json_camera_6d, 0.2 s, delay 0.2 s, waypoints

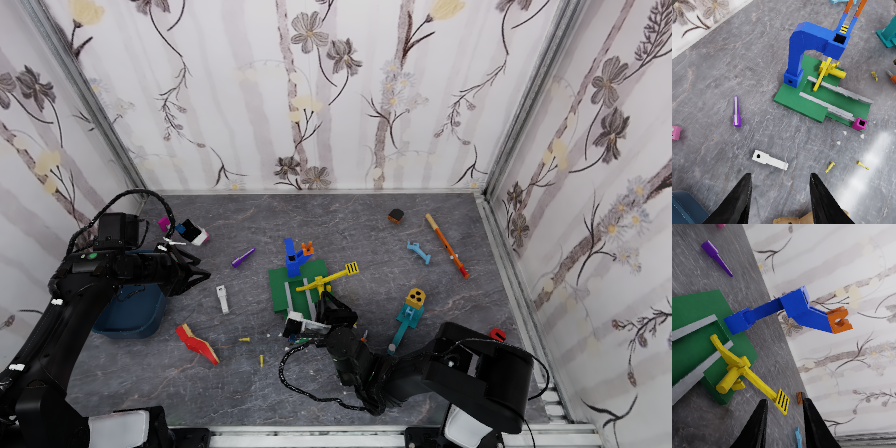R -26 175 842, -32 -61 72, 35 -79 -51, 23. L -301 99 811, 54 10 83, 65 58 -49, 39. Camera 903, 0 -64 -77
{"right": {"position": [-0.026, 0.175, 0.842], "rotation": [-0.880, -0.086, -0.468, 0.349, -0.785, -0.511], "gripper": 0.023}, "left": {"position": [-0.301, 0.099, 0.811], "rotation": [0.533, -0.808, -0.252, 0.649, 0.582, -0.490], "gripper": 0.039}}

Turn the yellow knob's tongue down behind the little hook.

{"right": {"position": [-0.012, 0.185, 0.849], "rotation": [-0.681, -0.401, -0.613, 0.614, -0.769, -0.179], "gripper": 0.013}, "left": {"position": [-0.301, 0.099, 0.810], "rotation": [0.536, -0.805, -0.253, 0.648, 0.585, -0.488], "gripper": 0.040}}
